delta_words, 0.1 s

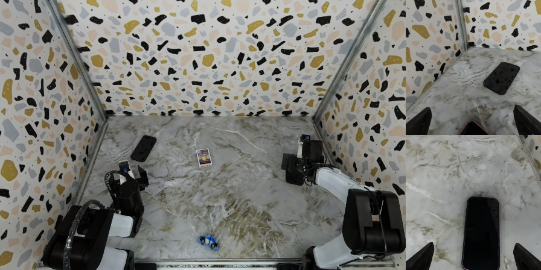R 408 791 537, 15 74 65, 98 -4 -19, 93. L -290 767 466, -41 18 89, 91 9 40, 93. Camera 889, 1 76 65, 100 -1 0

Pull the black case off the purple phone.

R right 7 down 13 near 1 tipnear 15 cw 2 tipleft 5
